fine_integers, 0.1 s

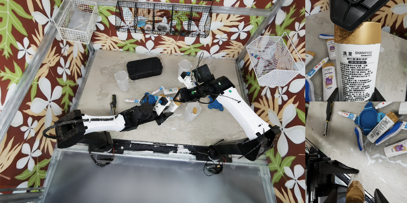R 218 -69 240, 9 60 -79, 39 -75 -53, 47. L 181 -33 172, 45 -83 -32, -85 -51 13, 39. Camera -178 43 944, 47 2 -88, 7 -100 2
21758,-6890,24041,-24623,-4649,-2756,4725,18107,-3313,17219,18986,-9583,12550,3875

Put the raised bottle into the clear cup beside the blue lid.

21184,-6202,22746,-24665,-4528,-3177,4815,18109,-3322,17044,19052,-9600,12519,3460
